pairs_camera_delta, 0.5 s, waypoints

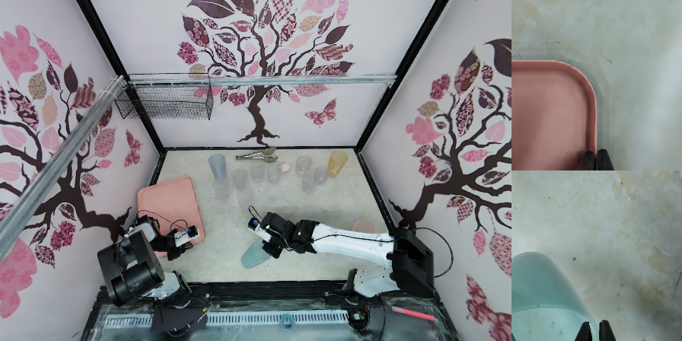R 38 271 790, -42 36 83, 48 -70 54, 7. L -274 310 862, 52 34 79, 38 73 -57, 4. Camera 887, -1 -62 -78

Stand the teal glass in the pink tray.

R: position x=+75 y=-71 z=-24 rotation rx=-0.5 ry=+9.2 rz=+11.2 grip=-7 | L: position x=+0 y=+0 z=-1 rotation rx=-0.1 ry=+0.4 rz=+0.3 grip=-4
